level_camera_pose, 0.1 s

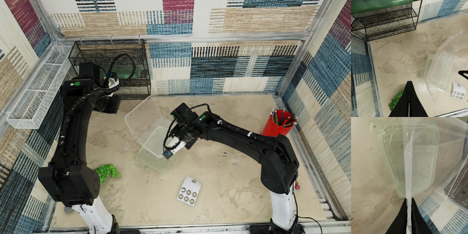R -7 732 464, -37 87 31, -69 -48 53, 7. L -247 583 522, 12 85 51, 97 0 -23, 0. Camera 878, -1 78 63, 100 2 0
R498683366463587531431452553007 L438646380512585551597500477000

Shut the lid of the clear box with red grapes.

R499684365464589529430454554002 L443656387512586550598499478000
